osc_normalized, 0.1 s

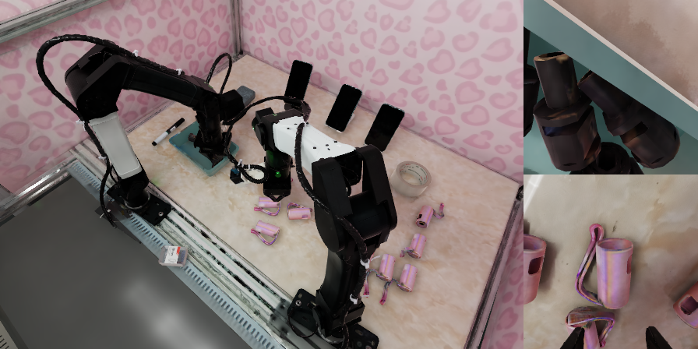R 201 -36 77, 0 0 -100, 85 53 0, 40. L 238 203 22, -1 -1 -100, 42 -91 0, 24. Camera -169 -224 733, 49 31 -81, 53 -84 0

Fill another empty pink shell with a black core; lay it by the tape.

[0.000, 0.000, 0.000, 0.000, 0.000, 0.000, 0.14, -0.015, 0.011, 0.075, 0.008, 0.013, 0.028, 1.00]
